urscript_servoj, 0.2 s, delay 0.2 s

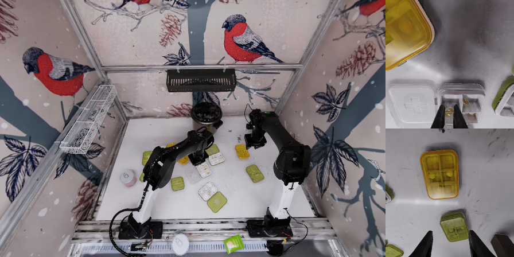R joints 4 115 104 -81 1 0, 379 -283 124, -2 -1 -100, 6 -100 0, 42. L joints -40 127 103 -66 2 -67, 326 22 41, 0 -2 -100, 46 -89 2, 9. Camera -118 50 887, 65 0 -76, -1 -100 -1
servoj([0.0623, 2.0051, 1.8193, -1.4114, 0.0150, 0.0002]) # right
rq_move(137) # right
servoj([-0.6992, 2.2160, 1.7963, -1.1456, 0.0353, -1.1721]) # left
rq_move(230) # left

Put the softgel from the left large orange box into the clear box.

rq_move(138) # right
servoj([-0.7002, 2.2381, 1.8065, -1.1507, 0.0340, -1.1731]) # left
rq_move(250) # left
